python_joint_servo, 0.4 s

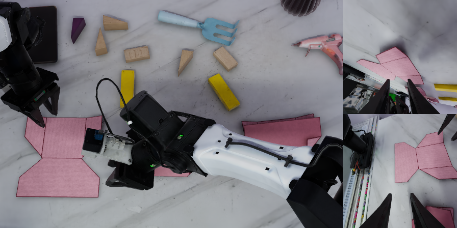R joints 53 107 66 -16 -30 -20, 193 98 74, -14 67 -73, 97 -4 -22, 36. L joints -3 124 95 -83 12 -60, 321 248 56, -37 -20 -91, 81 -55 -21, 36. Camera -3 -1 850, 38 -2 -92, -1 -100 2
right.servo_j([0.924, 1.870, 1.145, -0.278, -0.526, -0.358])
right.gripper.move(0.036)
left.servo_j([-0.049, 2.158, 1.662, -1.445, 0.217, -1.040])
left.gripper.move(0.036)

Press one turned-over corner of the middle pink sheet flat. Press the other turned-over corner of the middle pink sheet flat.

right.servo_j([0.759, 1.734, 0.986, -0.327, -0.616, -0.573])
left.servo_j([-0.009, 2.100, 1.610, -1.403, 0.300, -0.620])
